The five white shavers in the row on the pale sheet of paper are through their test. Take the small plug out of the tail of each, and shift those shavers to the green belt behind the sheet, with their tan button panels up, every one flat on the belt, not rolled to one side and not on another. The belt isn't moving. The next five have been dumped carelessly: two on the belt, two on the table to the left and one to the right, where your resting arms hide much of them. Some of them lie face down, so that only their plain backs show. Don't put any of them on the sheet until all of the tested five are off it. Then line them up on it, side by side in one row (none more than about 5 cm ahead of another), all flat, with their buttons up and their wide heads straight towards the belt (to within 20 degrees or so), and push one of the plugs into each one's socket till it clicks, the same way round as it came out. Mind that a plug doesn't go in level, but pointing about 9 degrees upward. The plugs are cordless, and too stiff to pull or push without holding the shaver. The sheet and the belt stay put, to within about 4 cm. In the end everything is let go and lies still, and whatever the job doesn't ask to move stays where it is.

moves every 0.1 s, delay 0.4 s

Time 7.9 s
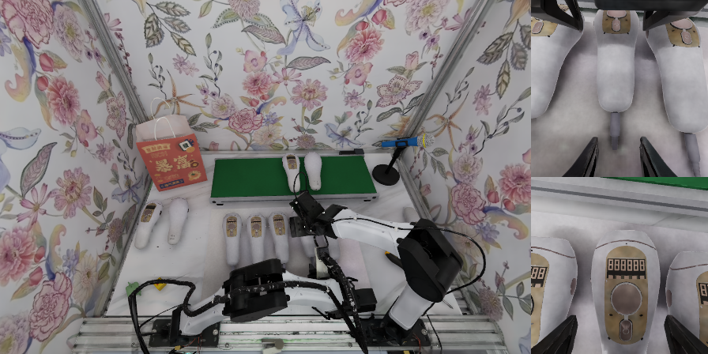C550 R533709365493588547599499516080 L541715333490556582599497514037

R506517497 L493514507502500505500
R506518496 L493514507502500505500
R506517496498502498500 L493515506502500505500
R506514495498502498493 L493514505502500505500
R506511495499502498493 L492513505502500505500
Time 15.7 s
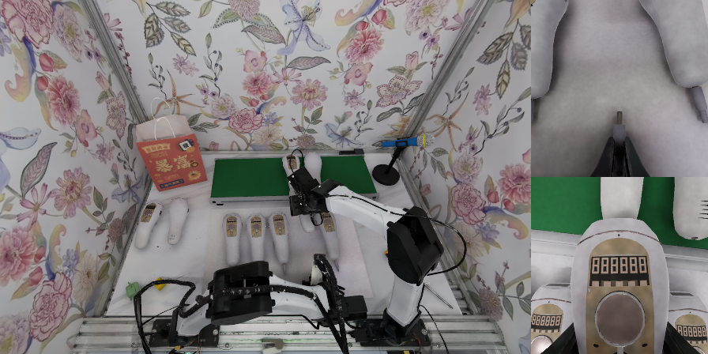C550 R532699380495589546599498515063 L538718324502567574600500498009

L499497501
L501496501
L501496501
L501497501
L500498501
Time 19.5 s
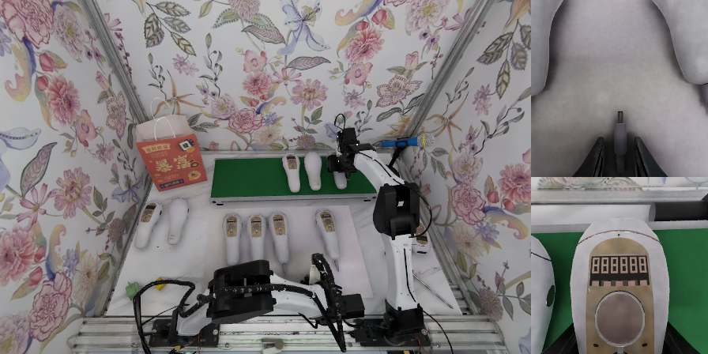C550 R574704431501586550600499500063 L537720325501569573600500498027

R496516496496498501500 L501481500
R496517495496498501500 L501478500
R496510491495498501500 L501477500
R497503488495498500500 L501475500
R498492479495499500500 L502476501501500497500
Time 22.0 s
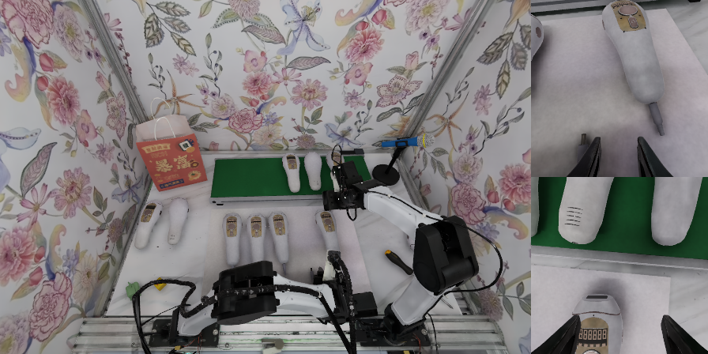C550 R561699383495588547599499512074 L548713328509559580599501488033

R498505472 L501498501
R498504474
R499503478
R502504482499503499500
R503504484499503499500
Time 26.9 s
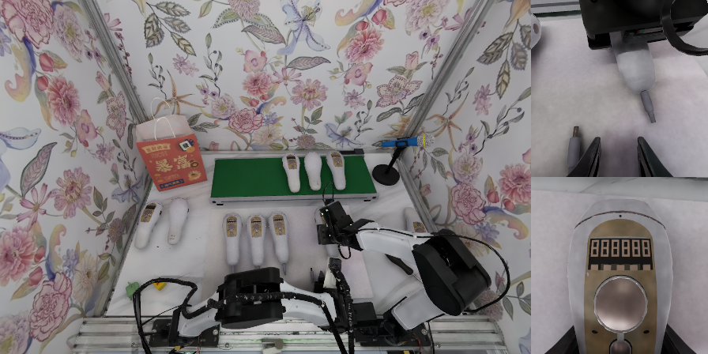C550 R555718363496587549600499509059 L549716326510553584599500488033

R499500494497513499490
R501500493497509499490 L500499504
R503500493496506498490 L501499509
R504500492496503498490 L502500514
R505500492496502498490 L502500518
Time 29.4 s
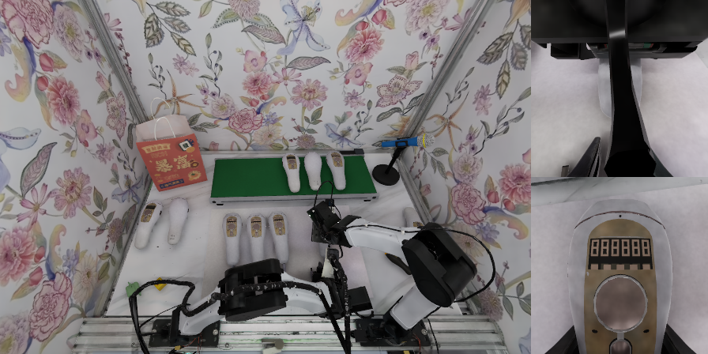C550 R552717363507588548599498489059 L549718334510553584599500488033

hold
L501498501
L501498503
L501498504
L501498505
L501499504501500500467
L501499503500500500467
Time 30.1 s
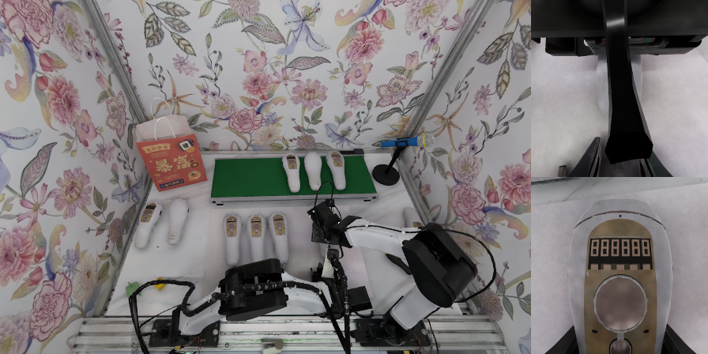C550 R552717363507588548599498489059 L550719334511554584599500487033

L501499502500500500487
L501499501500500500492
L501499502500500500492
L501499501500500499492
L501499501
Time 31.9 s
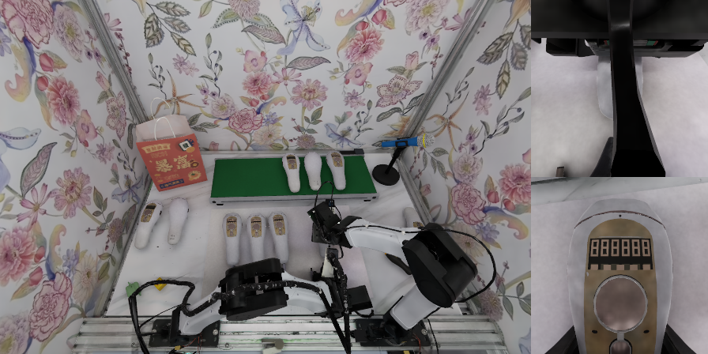C550 R553718363507587548599499488059 L550720333511555583599499488009

R497450536505499501490 L494499492
R497450531504498501490 L494497494497500503492
R499459523502498500490 L494496495496501503492
R500464519501498499490 L495496494495502503492
R500468519502498499490 L496495494494502503492
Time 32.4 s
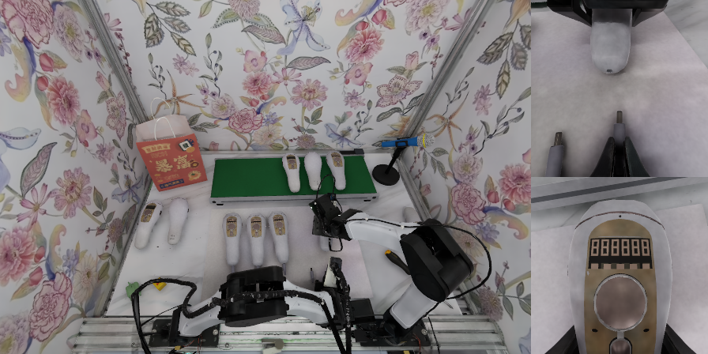C550 R554714370508587549599499486059 L551720327513555583599499485009

R499470520504498500490 L496495494493502502492
R499472520505499500490 L496494494493503502492
R498471521506499501490 L496494494494503502492
R497473521507499501490 L496494494495502502492
R497474521508500501490 L497492495493503502492
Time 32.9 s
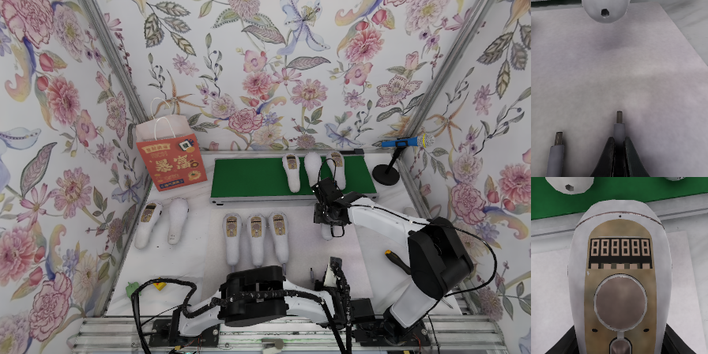C550 R554705373507590543599498488059 L551720327513556582599499484009

R497477520508500501490 L497489496490505503492
R496478521509500501490 L498489497491504502492
R496477522510500502490 L498489498494503501492
R495477523510500502490 L498490497
R496479521510500502490 L499490497
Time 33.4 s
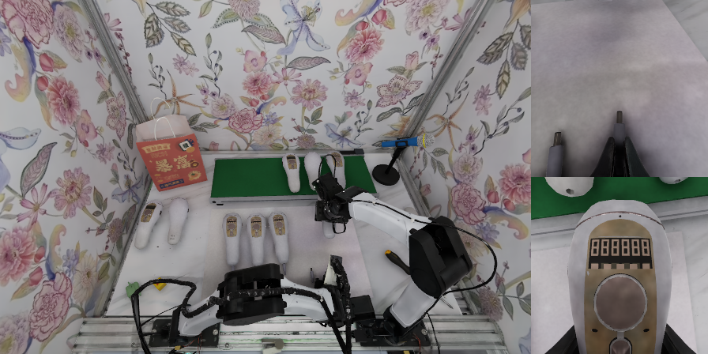C550 R555703373508591540599496489059 L551720327514561578598500482009

R497485516508500501490 L499489498
R500492509505501500490 L498489498
R501495505503501500490 L499489499
R501496504 L499493499
R500496503 L498498499
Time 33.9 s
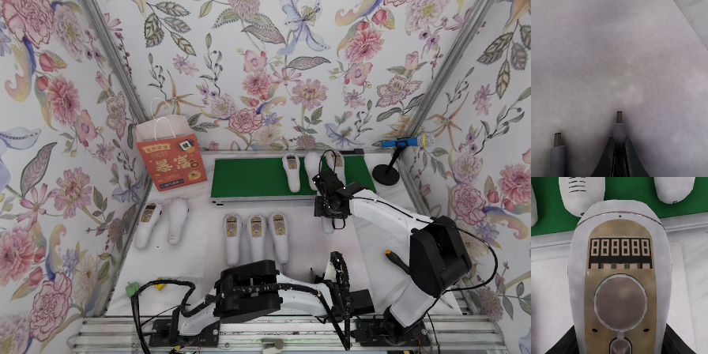C550 R554699376506590544599499489059 L551720327515567573598500479009

R500497502 L498501499
R500498501 L499502499
hold
hold
hold
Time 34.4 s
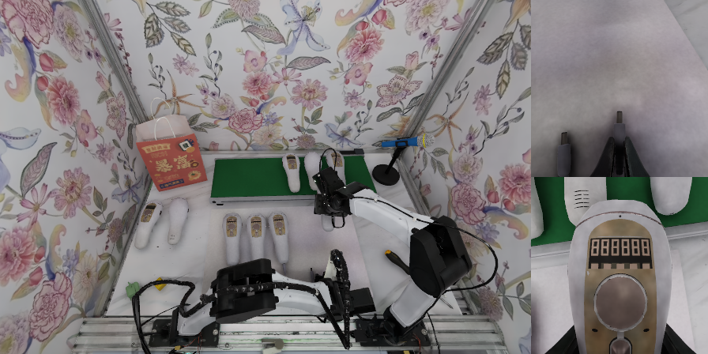C550 R554698378506588546599499489059 L551717326516567573598499479009

R506499502 L499503501
R513499504500499500490 L499504501
R526498509500497500490 L499506501499500501492
R534497511500495500490 L501506501
R529498509500494501490 L501506500
R525496511500492501490 L502507500498500501492
R521495514500491502490 L502509500
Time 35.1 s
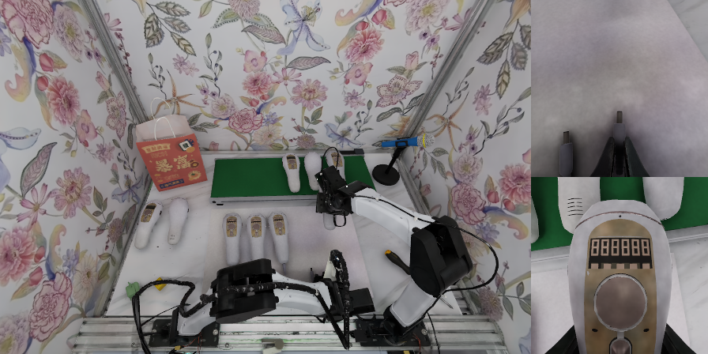C550 R557698380508588547599498488059 L550717326516567573598500479009

R520495517499490503490 L502509500
R522492526500491503490 L502509500
R519492531500491503490 L502509500
R515498531498490502490 L502509500
R513505530496490502490 L502509500
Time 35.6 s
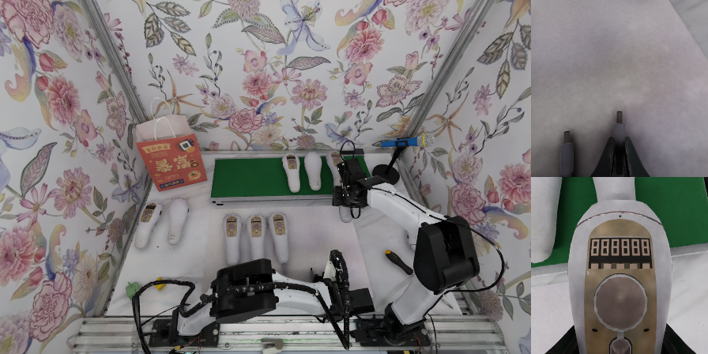C550 R572696386509588547599496489059 L550718326515567573598500479009

R513508530495490502490 L502509500
R512510528495491502490 L502509500
R511513529495492503490 L502508500498500500514
R509515530495492503490 L502506501499500500506
R507517532496492503490 L503501501
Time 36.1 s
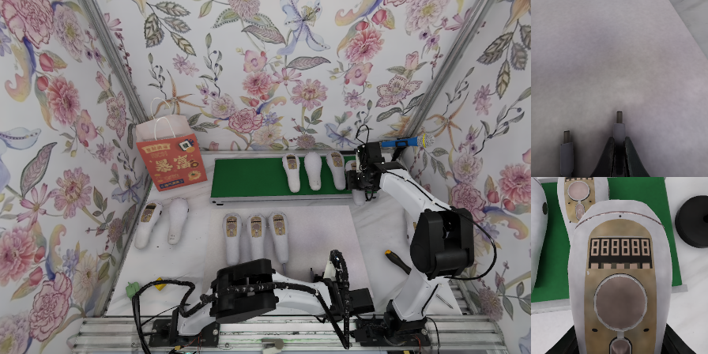C550 R584691401507586551600497493059 L550718326516567572598500479009

R505521532496492504490 L503499501
R504524531495493504490 L502499500
R502523526495493504490 L501500500
R498528522496494504490 L501500500500500499513
R495533519495495504490 L500500500500500500513
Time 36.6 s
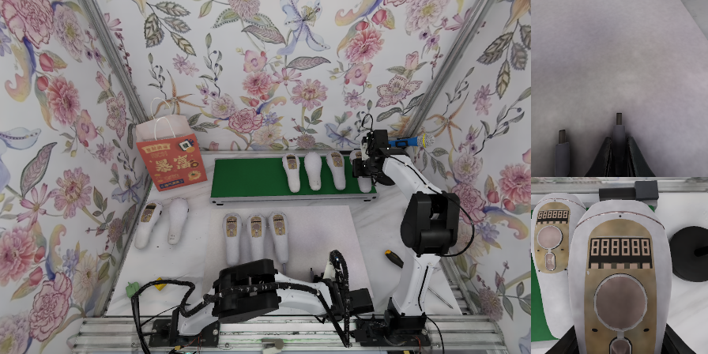C550 R593693416505586551600496497059 L550720326515569571598501479015

R492534513496495504490 L500500500500500500508
R490533509496496504490
R490526501497496504490
R491518501499496504490
R491513502500496504516 L499497500
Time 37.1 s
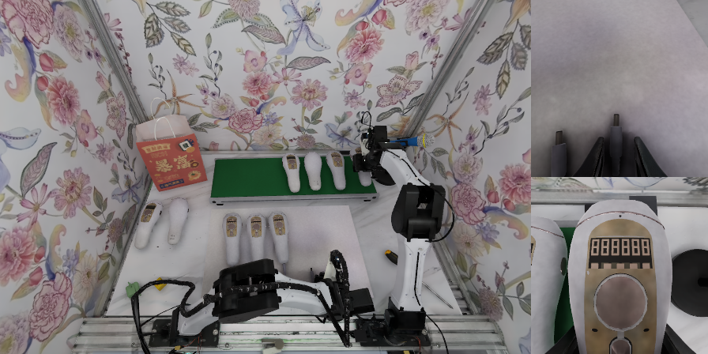C550 R597700429505586550600495499059 L551720326515568571598500479027

R490513500499497504516 L499493500
R491514498498497505514 L499489500
R491516494496497505500 L499485500
R490517492495497505500 L499481500
R491517492494497505500 L499477500
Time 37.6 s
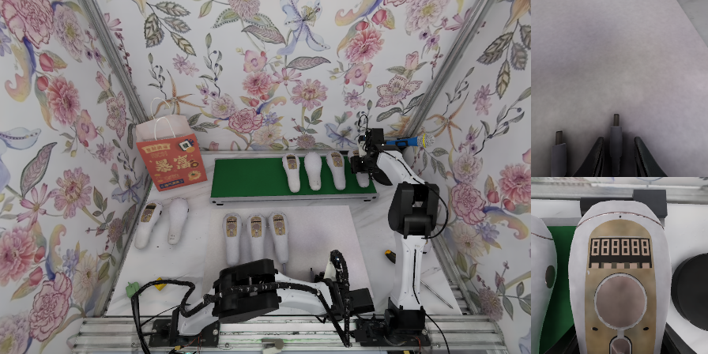C550 R597704431505586550600495500066 L551720326515568571598500479027

R492510488494497504500 L499476500
R494502485494498503500 L499475500
R496496480495499502500 L498476500
R496491477495499501500 L498477501
R496484477497499501500 L498478501
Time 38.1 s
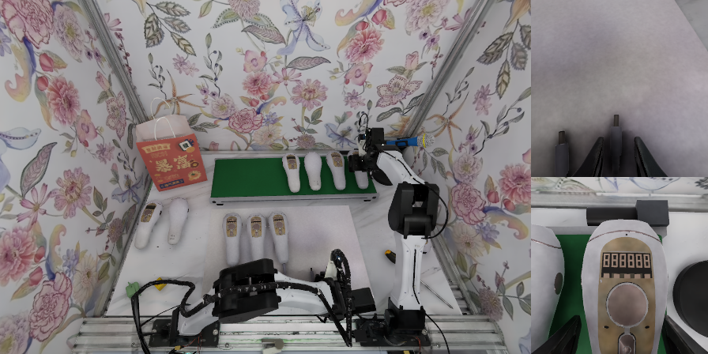C550 R596703432502585552600497502073 L551719326514569571598501479027

R497475483 L499479501
R497473486 L499479501
R497476487 L499480501
R497482485 L499480501500500497500
R497485485 L499480501
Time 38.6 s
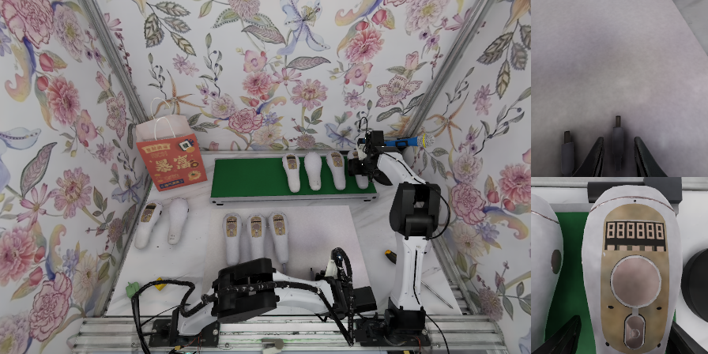C550 R595705427500588548600499503073 L550717326514569571598502479027

R497485485 L499480501
R497485487 L499482500
R497486488 L499490500
R498487490 L498499500
R498489491 L498504500
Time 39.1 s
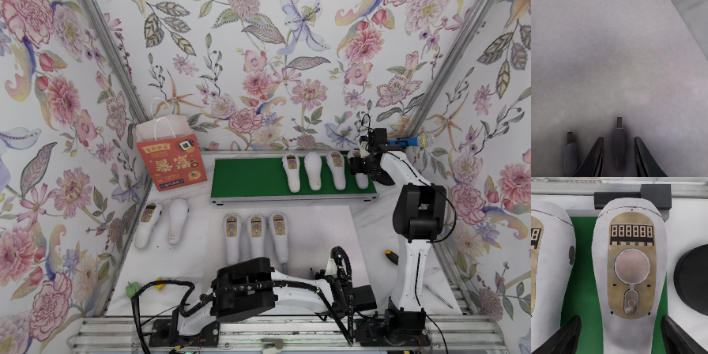C550 R595700425500587549600499503073 L550715327514569571598501479027

R497490491 L499504500
R497489491 L499504500
R498490493 L499504500
R498493495 L499504500
R498498498 L499504500
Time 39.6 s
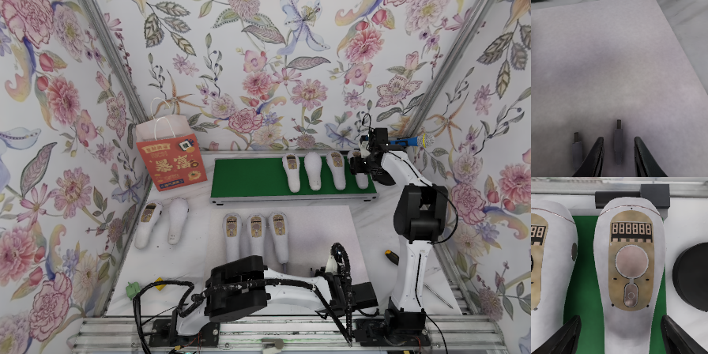C550 R595699424500587549600499503073 L550711327516568571598499479027

R499503499 L499503500
R499504499 L499503500
R500504500 L499503500
R500503500 L499503500
R500503501 L499503500
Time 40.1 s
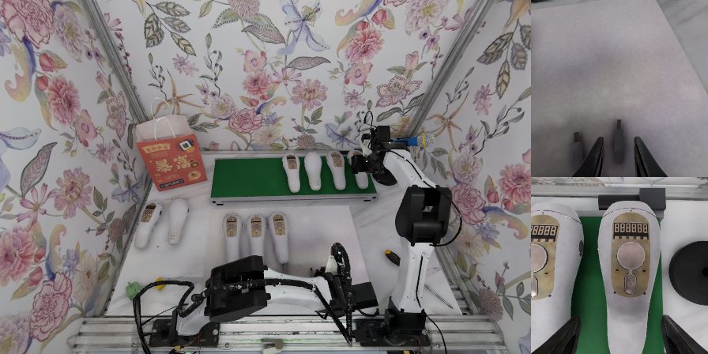C550 R595696423500587549600499503073 L550711327516568571598499479027

R500502501 L499503500
R500502501 L499503500
R500502501 L500503500
R500502501 L500502500
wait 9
R493498488 L494497506498498499507
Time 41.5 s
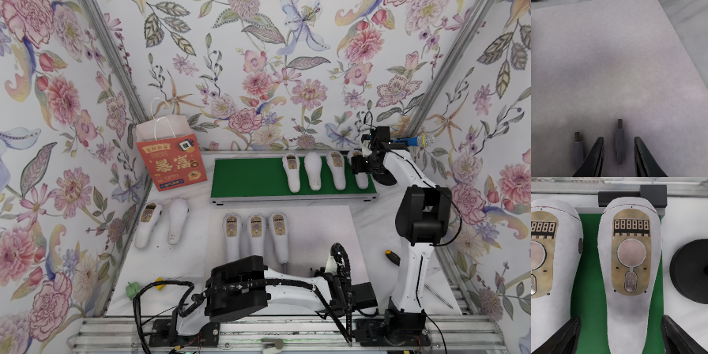C550 R595696422500587548600499503073 L550711327515569571598500479027

R487495475502500500500 L487494511497497498507
R485489468503500500500 L484492514496496497500
R488474483507500500500 L478484519495495494511
R494467501510501500500 L477474522494494491511
R500474508509503500500 L477469523494494489506
R501485504505503500500 L476470525494494488511
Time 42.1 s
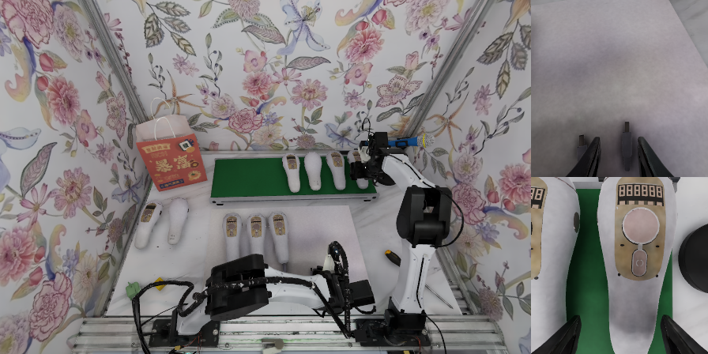C550 R593702416499590544600499504073 L547714329512570570598502481034

R501488502503503501500 L475475524493495489510
R502488501503502501500 L475479522493495490506
R501488501503502501500 L476478523493495490511
R501489501503501500500 L476478523493496490511
R500491501 L476478522494496490506
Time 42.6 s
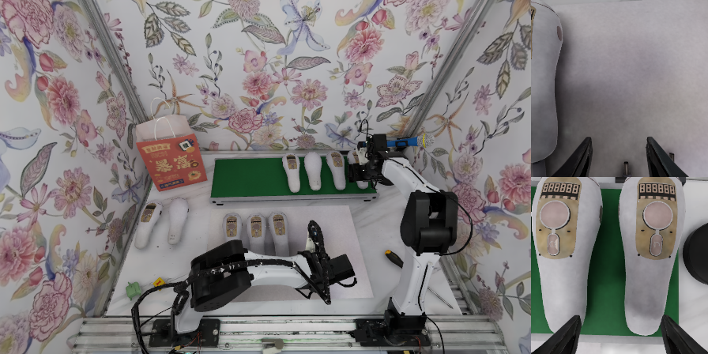C550 R590697413498588548600499506073 L535711339509575565600496492051

R491498490503500500494 L477478521494497490509
R481505478503500500494 L480479519495497491509
R475508468503500500500 L482480518495498491505
R478503480504499500500 L489482511497499493500
R480500485506500500500 L493484506497500494500
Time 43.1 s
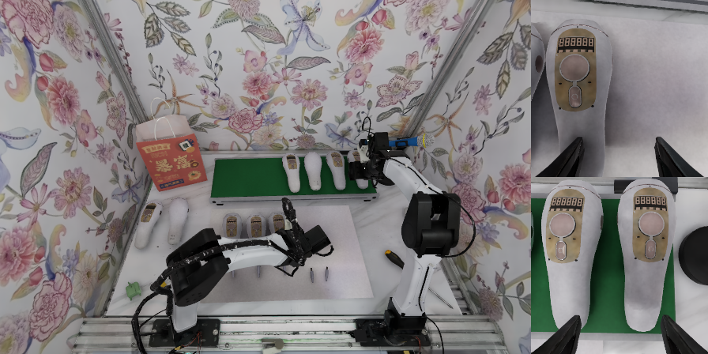C550 R590694413498586551600500504072 L521707351507581559599489504066

R480502484507501500500 L496485502498501495500
R478508474506501499500 L495485503498501495500
R482505482505501499500 L495484503499500496500
R480502484506501500492 L498484501500501496500
R480503483507502500492 L501484498501501496500
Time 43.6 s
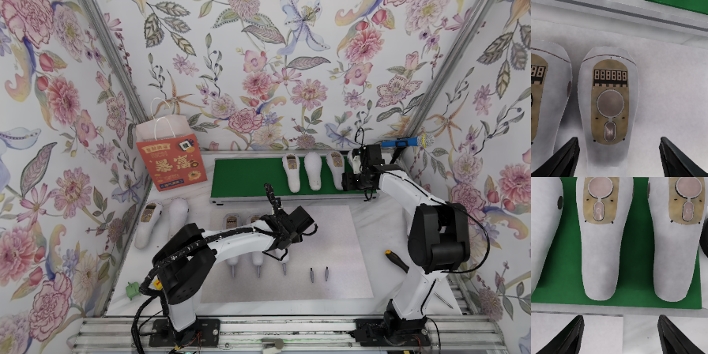C550 R581696402497585553600500506068 L514705358509584554598483510072

R478507474506502500500 L503484498502501496500
R482506481505501499500 L502484498502501496500
R482504484505501500500 L502484498502501497500
R481505482506502500500 L502487498502501497500
R478508474506502499500 L501493498
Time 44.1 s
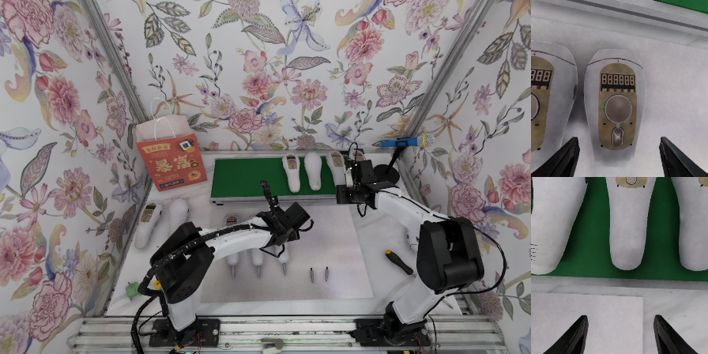C550 R572698390496582557600500507060 L512705359509585552598482512072

R482506481505502499500 L501499499
R483504483505503499493 L501502499
R483505482506504500493 L500502499
R480508474506503499500
R484507481504503499500
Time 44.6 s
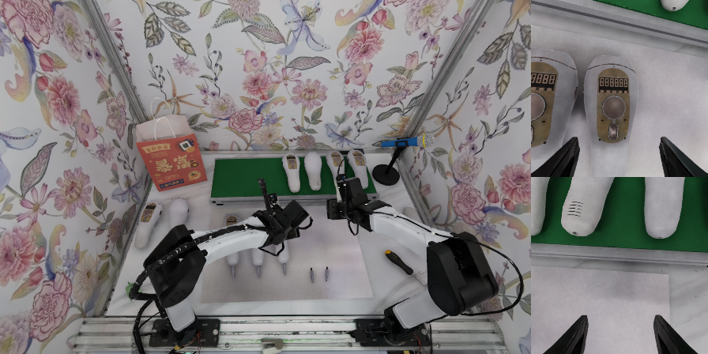C550 R561700379494579561599500510060 L512701359512584554597479511072

R486505483505504499495
R485506482506505499495
R481509473506504499500
R485507480504503499500
R487506482505505499500
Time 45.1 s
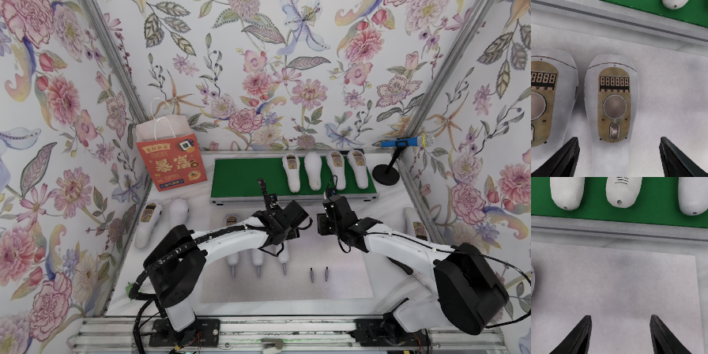C550 R552702369492575565599500512053 L512701359512584553597479511072

R486506481506506499500
R481509473506505498500
R488508480505504498500
R490508482505506498493
R490511480505506497493
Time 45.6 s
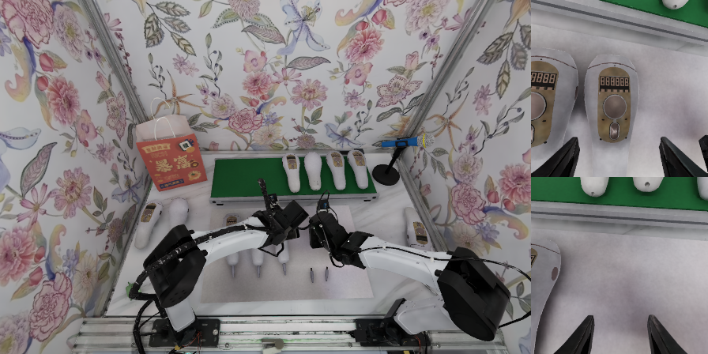C550 R543704359491572569599500512049 L512701359512584553597479511072

R483513473506505496500
R490515480504504495500
R493514482504506495500
R501509492504507495500
R504508496503506494500
